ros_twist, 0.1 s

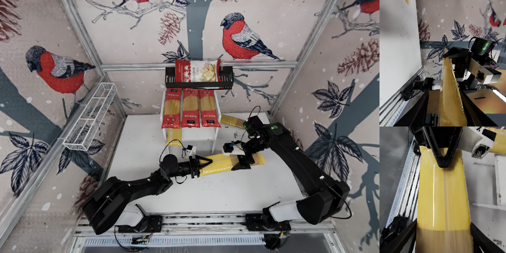R 214 -127 246, -8 57 -82, 99 13 -1, 79. L 201 -25 237, 15 -99 1, 3 1 100, 54. Camera -118 58 900, 64 0 -77, -1 -100 -1

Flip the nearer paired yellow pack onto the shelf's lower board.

right_twist: {linear: {x: 0.000, y: 0.000, z: 0.000}, angular: {x: 0.00, y: 0.00, z: 0.00}}
right_gripper: {position: 0.039}
left_twist: {linear: {x: 0.000, y: 0.002, z: 0.004}, angular: {x: -0.02, y: 0.02, z: -0.01}}
left_gripper: {position: 0.012}
